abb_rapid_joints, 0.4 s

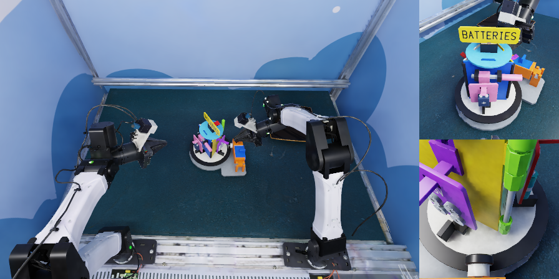R joints 15 129 92 -41 -56 -74, 412 -69 76, -6 83 -55, 100 6 -2, 0. L joints 3 60 38 -13 53 29, 289 189 222, 54 -77 -35, -81 -58 1, 0. Camera -123 27 847, 57 2 -82, 2 -100 0
T_ROB_R: MoveAbsJ [14.6,128.6,92.1,-41.4,-55.9,-74.0], vmax, fine, tool0;
T_ROB_R: g_MoveTo 0.0;
T_ROB_L: MoveAbsJ [3.0,59.8,37.9,-12.9,52.5,28.6], vmax, fine, tool0;
T_ROB_L: g_MoveTo 0.0;

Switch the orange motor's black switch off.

T_ROB_R: MoveAbsJ [14.7,127.4,92.2,-42.6,-55.8,-74.3], vmax, fine, tool0;
